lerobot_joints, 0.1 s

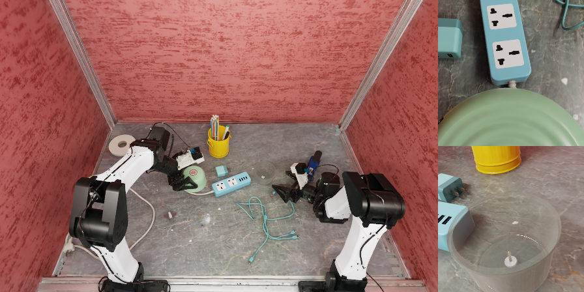R joints -4 114 30 60 -50 -13, 384 -204 58, 64 72 -28, 72 -68 -9, 95. L joints -9 100 73 -47 38 60, 347 147 137, 12 -64 -76, -97 -25 6, 85. Camera -127 56 885, 64 -1 -77, 0 -100 1
{"right_j1.pos": -3.9, "right_j2.pos": 113.9, "right_j3.pos": 29.5, "right_j4.pos": 59.9, "right_j5.pos": -49.8, "right_j6.pos": -12.7, "right_grip.pos": 100, "left_j1.pos": -8.6, "left_j2.pos": 100.0, "left_j3.pos": 73.1, "left_j4.pos": -47.3, "left_j5.pos": 38.2, "left_j6.pos": 59.6, "left_grip.pos": 89}

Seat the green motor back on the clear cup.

{"right_j1.pos": -11.3, "right_j2.pos": 94.4, "right_j3.pos": 25.9, "right_j4.pos": 39.3, "right_j5.pos": -56.8, "right_j6.pos": -23.0, "right_grip.pos": 100, "left_j1.pos": -21.6, "left_j2.pos": 99.3, "left_j3.pos": 75.0, "left_j4.pos": -30.9, "left_j5.pos": 25.5, "left_j6.pos": 31.4, "left_grip.pos": 83}
